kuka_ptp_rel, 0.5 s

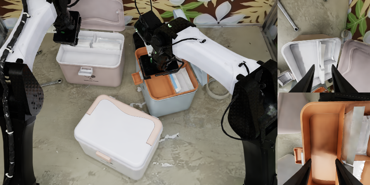R joints 33 119 107 -62 6 19, 394 -54 133, 27 6 -96, 24 -97 1, 60. L joints -11 131 134 -71 -1 -94, 515 210 174, 35 -4 -93, 93 -12 36, 42. Camera -98 16 789, 54 -2 -84, -3 -100 0

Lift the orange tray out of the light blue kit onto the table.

R: PTP_REL {A1 0.76, A2 2.62, A3 13.14, A4 -10.76, A5 0.05, A6 0.29}
R: GRIP(96.2)
L: GRIP(42.3)
